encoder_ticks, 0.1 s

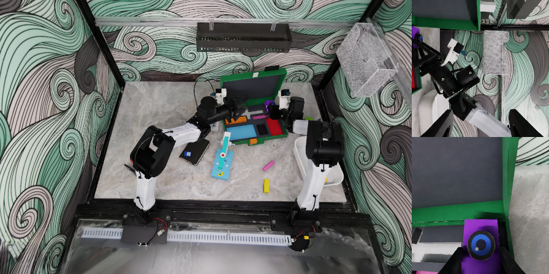R joints -2 123 70 20 -19 3, 557 -267 55, 80 31 -51, 22 -95 -22, 40. L joints -35 114 73 42 28 -91, 423 -91 245, 45 -89 1, 0 1 100, 61. Camera -159 45 956, 50 3 -86, 3 -100 -1
2023,3452,2845,2280,1827,2077,40,1653,3348,2875,2522,2369,1017,61

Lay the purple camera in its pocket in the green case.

2009,3448,2836,2280,1810,2066,27,1653,3348,2875,2522,2369,1017,62
